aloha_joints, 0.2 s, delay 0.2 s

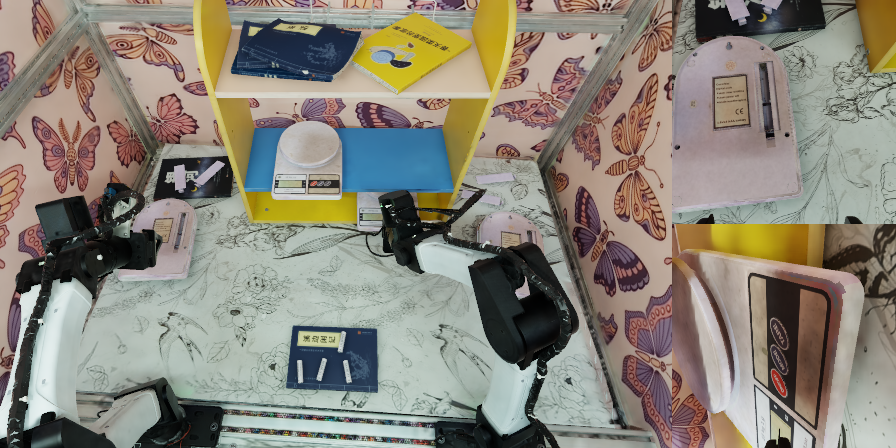R joints 27 109 63 3 19 106, 457 -128 67, 75 3 -66, -65 -3 -76, 0. L joints 21 61 53 -41 14 16, 290 374 200, 69 0 -72, 0 -100 0, 60. Camera -98 -27 848, 57 4 -82, 6 -100 -1
[0.374, 1.056, 0.928, -0.719, 0.248, 0.285, 0.64, 0.472, 1.906, 1.091, 0.056, 0.330, 1.854, 0.00]

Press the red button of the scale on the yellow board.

[0.374, 1.056, 0.928, -0.719, 0.248, 0.285, 0.65, 0.432, 1.984, 1.160, 0.076, 0.294, 1.818, 0.00]
